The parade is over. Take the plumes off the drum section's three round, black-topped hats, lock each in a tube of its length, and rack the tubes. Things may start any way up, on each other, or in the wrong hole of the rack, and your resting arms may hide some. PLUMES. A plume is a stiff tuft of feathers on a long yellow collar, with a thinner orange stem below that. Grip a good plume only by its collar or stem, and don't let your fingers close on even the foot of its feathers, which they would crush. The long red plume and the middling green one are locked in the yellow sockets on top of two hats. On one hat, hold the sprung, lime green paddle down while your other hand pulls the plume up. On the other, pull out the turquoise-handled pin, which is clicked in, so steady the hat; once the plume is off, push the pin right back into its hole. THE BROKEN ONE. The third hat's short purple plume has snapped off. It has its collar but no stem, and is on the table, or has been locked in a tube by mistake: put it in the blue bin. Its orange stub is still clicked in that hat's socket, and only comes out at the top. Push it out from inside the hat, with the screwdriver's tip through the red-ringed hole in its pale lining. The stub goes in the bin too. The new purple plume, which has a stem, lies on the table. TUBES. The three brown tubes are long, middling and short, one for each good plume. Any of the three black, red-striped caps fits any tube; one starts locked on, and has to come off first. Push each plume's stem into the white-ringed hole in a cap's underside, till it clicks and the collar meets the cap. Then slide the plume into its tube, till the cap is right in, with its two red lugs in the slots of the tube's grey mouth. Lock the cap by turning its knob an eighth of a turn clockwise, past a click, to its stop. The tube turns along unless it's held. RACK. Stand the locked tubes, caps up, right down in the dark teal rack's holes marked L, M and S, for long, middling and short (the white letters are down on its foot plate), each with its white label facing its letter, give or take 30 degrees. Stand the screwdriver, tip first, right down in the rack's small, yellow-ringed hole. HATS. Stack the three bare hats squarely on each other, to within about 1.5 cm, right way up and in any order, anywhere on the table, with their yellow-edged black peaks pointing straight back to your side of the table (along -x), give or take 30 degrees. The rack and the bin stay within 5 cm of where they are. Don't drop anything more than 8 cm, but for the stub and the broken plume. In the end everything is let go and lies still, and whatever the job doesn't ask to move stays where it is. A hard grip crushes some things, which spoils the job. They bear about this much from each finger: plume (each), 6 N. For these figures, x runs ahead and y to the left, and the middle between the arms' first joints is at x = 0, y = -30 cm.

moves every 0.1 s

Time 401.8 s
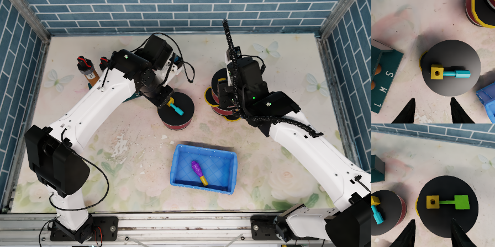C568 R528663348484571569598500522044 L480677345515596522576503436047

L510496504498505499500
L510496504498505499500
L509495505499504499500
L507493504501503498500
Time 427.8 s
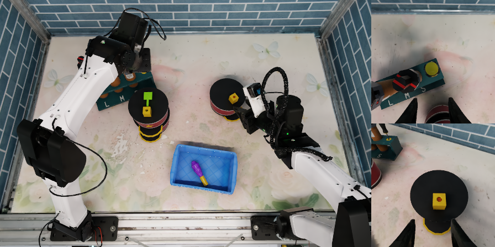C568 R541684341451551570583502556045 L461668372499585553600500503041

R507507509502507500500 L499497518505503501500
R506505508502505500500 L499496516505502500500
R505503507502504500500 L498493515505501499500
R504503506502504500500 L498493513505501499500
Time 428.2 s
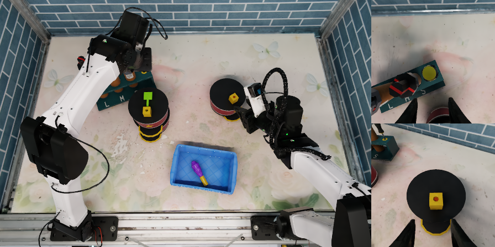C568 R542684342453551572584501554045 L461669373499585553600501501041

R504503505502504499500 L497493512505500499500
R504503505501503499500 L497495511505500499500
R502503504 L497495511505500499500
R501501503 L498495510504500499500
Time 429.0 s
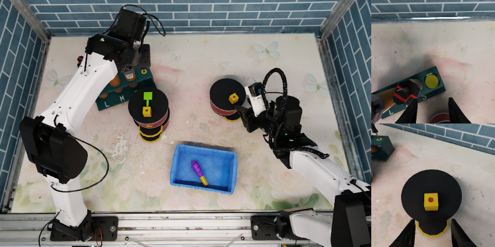C568 R543685344455551574586500552045 L460668376500583556600500501041

hold
hold
hold
R494505506 L500508504
R490509512500499501500 L500514509
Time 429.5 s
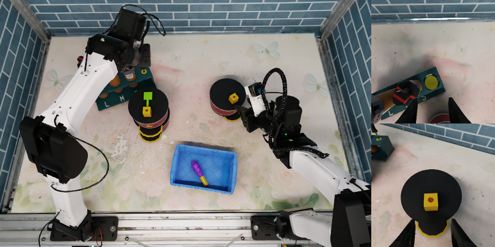C568 R543687344455551573586501552045 L461668377500582557600500501041

R491508513 L500515509
R489502515502499501500 L498516510500500501500
R489493518505498501500 L497511509
R488491519506498501500 L497510509502499501500
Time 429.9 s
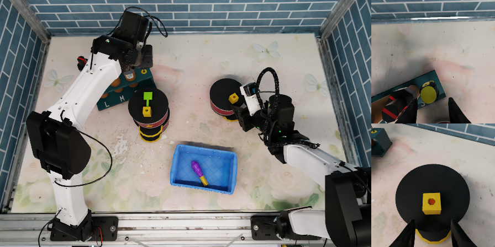C568 R541692347455553572585502552045 L461672379500582557600500500041

R490494517505498501500 L497511508
R491493512504499501500 L497511505
R492493512504499501500 L496512503
R491493512504499501500 L495512503
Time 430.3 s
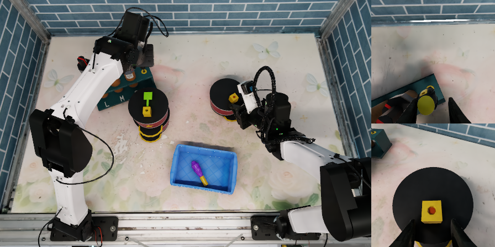C568 R540693349454552572585502553045 L462674382500581558600500500041

R492494513503499501500 L494513503
R492494512 L494514503
R493494510 L494513502
R494495508 L495511501
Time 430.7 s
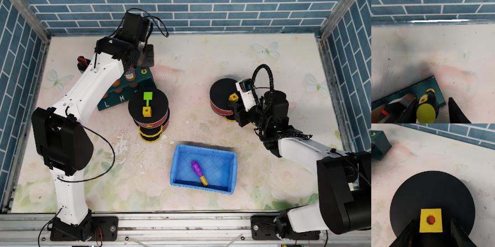C568 R538693351454551572584501553045 L462676383500581558600500501041

R495495507 L495509500
R495495506 L495508499
R495495506 L495507499
R496495506 L495507499
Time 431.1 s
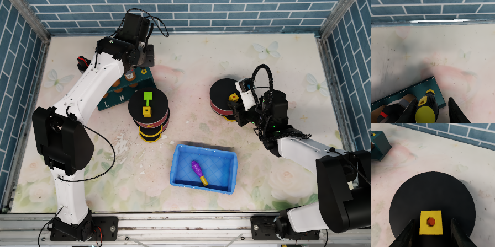C568 R538693351453551572584501554045 L462676383500581558600500500041

R496495505 L495507498
R497495504 L495507498
R498496502 L496505499
R499498501 L498502500
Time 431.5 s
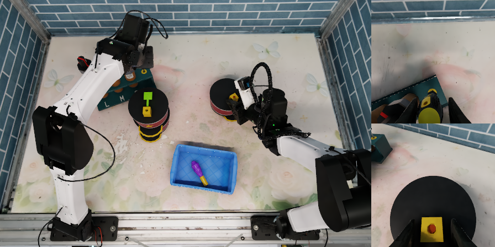C568 R537692352453550573584501554045 L461678383499582557600501501041

hold
hold
R500500500500500500493 L500500500500500500493
R500500500500500500493 L500500500500500500493
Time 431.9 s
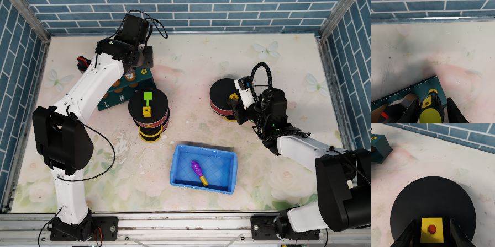C568 R537692352453550573584501554041 L460678383498582557600501501037

R500500500500500500486 L500499500500500500486
R500500500500500500486 L500500500500500500486
R500500500500500500486 L500500500500500500486
R500500500500500500486 L500500500500500500486
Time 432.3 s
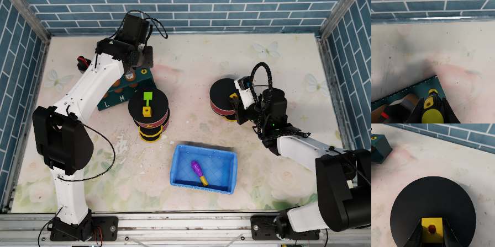C568 R537692352453550573584501554023 L460678383498582557600501501025

R500500500500500500486 L500500500500500500493
R500500500500500500487 L500500500500500500493
R500500500500500500493 L500500500500500500493
R500500500500500500493
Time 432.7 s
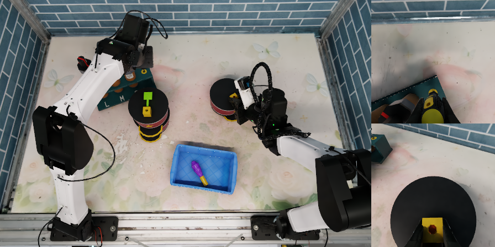C568 R537692352453550573584501554022 L460678383498582557600501501025

R500500500500500500493
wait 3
R500497500 L500496500
R500495500 L501493500
R500490500 L501487500
R500485500 L501481500
R500479499 L501474500
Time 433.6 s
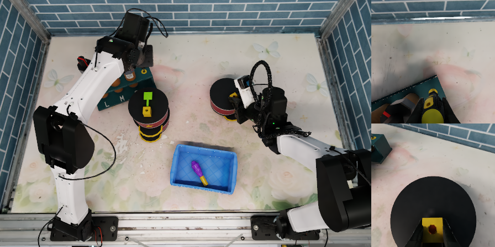C568 R537691353453551572584501554022 L460676383498582557600502501025

R500474498 L501471499
R500471498 L501470499
R500472498 L501471498
R500475497 L501472498
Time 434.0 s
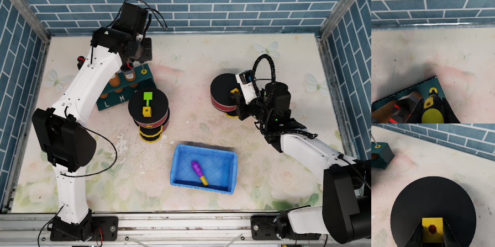C568 R537684353453550573584501554022 L461669384498582557600501501025

R500478497 L501473497
R500481496 L501475497
R500483497 L501477497
R501487497 L501484496
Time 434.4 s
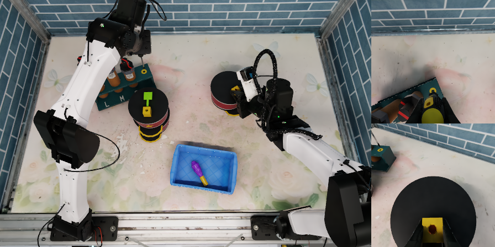C568 R537681353453551572584501554022 L461662385498581558600501501025

R501488497 L500492494
R500489497 L500497494
R500488498 L500497495
R500488499 L501496496
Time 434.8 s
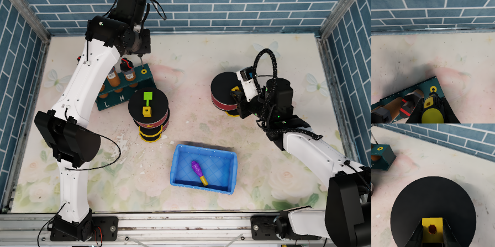C568 R537681353453552572584502554022 L461661384498582557600501501025

R500487499 L501495497
R500489499 L501495498
R500492500 L501494499
R500498500 L501494500
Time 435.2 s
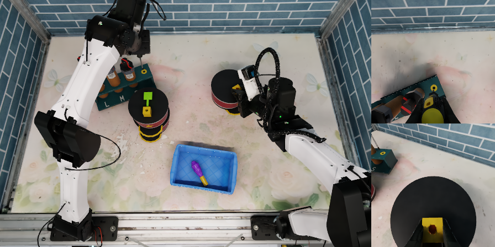C568 R537678352453550573584501554022 L460661383498582557600502501025

L501496500
L500498500
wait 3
R499499499500506504490 L502496495501499495490
R497497499501513509490 L503494489502498491490
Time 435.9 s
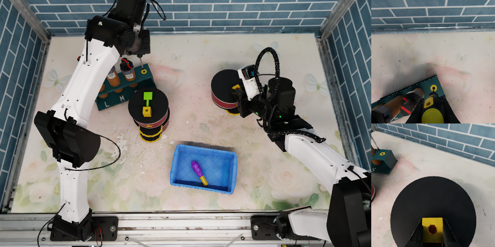C568 R537678352454550573585502552022 L460663382498583556600501502025

R496495498502517514490 L504487482504497486490
R498494498503520517490 L507471481508496482490
R500491500503521520490 L507461481511496480490
R501488502504521522490 L507459484512496479490
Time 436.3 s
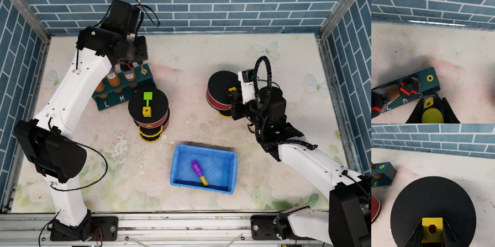C568 R533678351459544580591516538022 L460660375505582558599490507024

R500486502505520523490 L505461483510497478490
R500486501505520524490 L504462483509497478490
R500485499505519525490 L502462481507497478490
R500486498506518526490 L503462479506497478490
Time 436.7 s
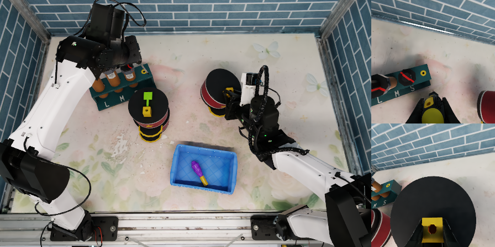C568 R531676350464535586591535524022 L459651368515576563595472511024

R501486496506517526490 L505465478504497478490
R501486495506517527490 L506469477502497478490
R500487493506516527490 L506475477498497479490
R500488491506516527490 L506480477495498480490
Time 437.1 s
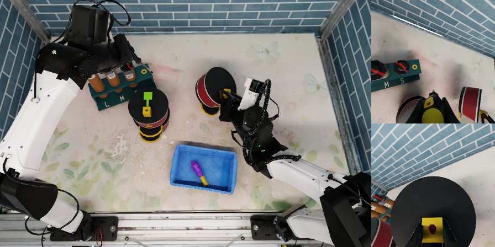C568 R528672347468524592582555514022 L459642362525572565588455516024

R501490489506515527490 L506485474492498481490
R502492487505515527490 L505488470490498481490
R502494486505514528490 L504489467489498482490
R502494484504513528490 L503490465488498483490
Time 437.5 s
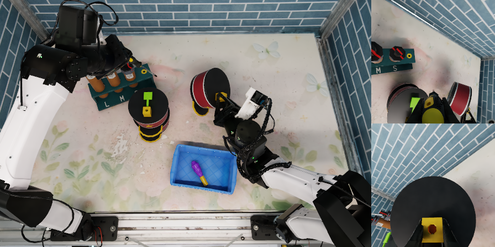C568 R524670342473513595567574509022 L459639355532572561580444524024

R501494481504512528490 L502493463487498484490
R501493479504511528490 L501496461485498484490
R500494477503509529490 L499498458484497485490
R500496476502508529490 L498498456484497485490
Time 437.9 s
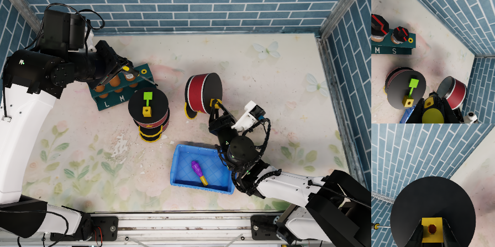C568 R520667335475504597545589508022 L458637346538575554571439535024

R499496475500507529490 L497499453484497486490
R498497473499505528490 L495500451483497486490
R496498472498504528490 L494500450483496486490
R496500471497502527490 L494502450483496486490
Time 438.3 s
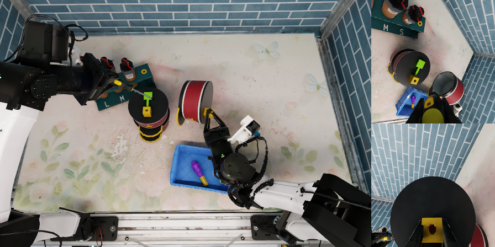C568 R514664326475497597518598508022 L454636334543577547561437548024

R495500471496501527490 L496503449483496486490
R494502470495500526490 L496504450482496486490
R493503469494498525490 L498505451482496486490
R492504467493497524490 L498507452482495486490
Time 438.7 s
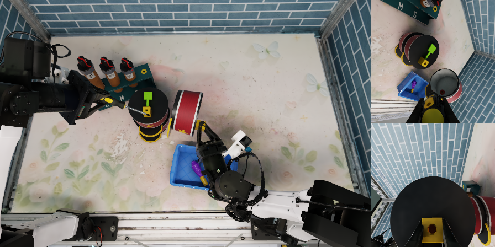C568 R508662315470494595491599504022 L450637321547579540551439560024

R492507468492497522490 L502509455483496486490
R493507471492497520490 L504509460484496487490
R497508477493498516490 L507508468486497488490
R499509482494499512490 L509508475488499489490
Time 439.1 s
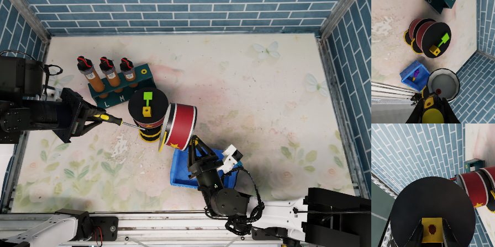C568 R502661305465493593469595496022 L449639311550579534543443570024

R500511486495500508490 L509508480489500490490
R501512488496500505490 L509508483490500491490
R501513490496500503490 L509506485491500491490
R501514492497500501490 L509505486493500492490
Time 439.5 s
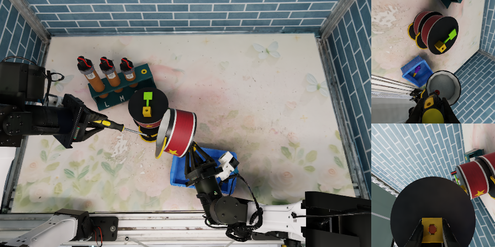C568 R501661301464493593460591492022 L449641309553579530539446574024

R501514493497500500490 L509504487493501492490
R500514493498500499490 L509503487494501492490
R500514493498500499490 L509503488494501492490
R500514494498500499490 L508503488494501493490
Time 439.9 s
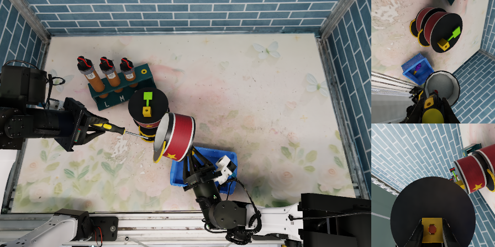C568 R500661298462493592456589489022 L450643307554579529537447576024

R502512496 L508502490495501493490
R503511499499501497490 L508501491495502494490
R504511500499501496490 L507501492496502494490
R504511500500501495490 L507500492496502494490
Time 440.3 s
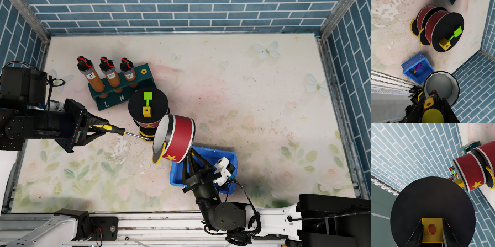C568 R499662298462493592454588488022 L450643307555579528537447577024

R504511500500501495490 L507500492496502494490
R504511500500501495490 L506500493496502495490
R503511500500501495490 L504500495497501497490
R502509500500501495490 L502500497
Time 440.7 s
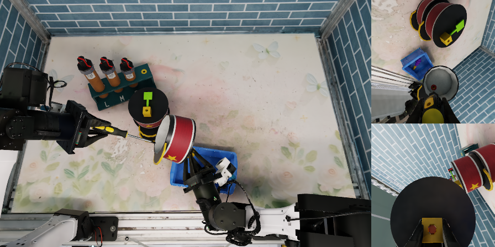C568 R500663298463494593456589488022 L452643305558577525536448577024

R501506500500501496490 L501501498
R501502500
R501502500
hold
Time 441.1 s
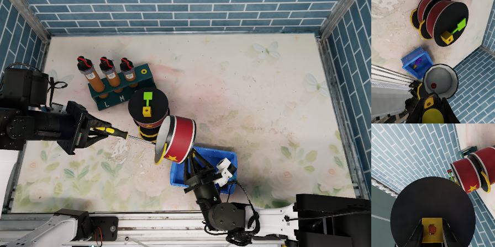C568 R500664298463494593457590488022 L452643305559577524536448578024

hold
hold
hold
hold
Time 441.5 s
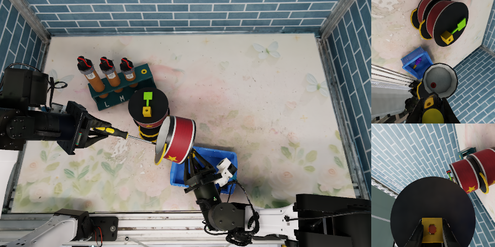C568 R500664298463495593458590488022 L452643305559577524535448578024

hold
hold
hold
hold
L508504499
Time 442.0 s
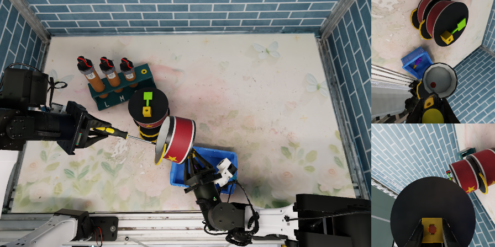C568 R500665298463495593459590488022 L452643305559577525535448578024

L517508498
L524511497500500500490
L523510501
L515506506502497500490
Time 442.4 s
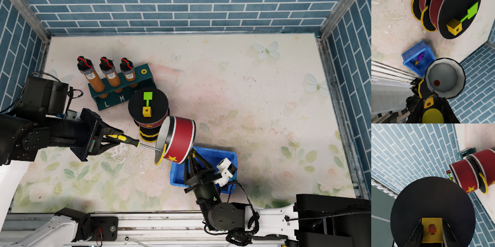C568 R500665298463495593459590488022 L459647301560577520537450578024

L512505508503496500490
L511504508503497500490
L512504506503498500490
L511503507503498500490
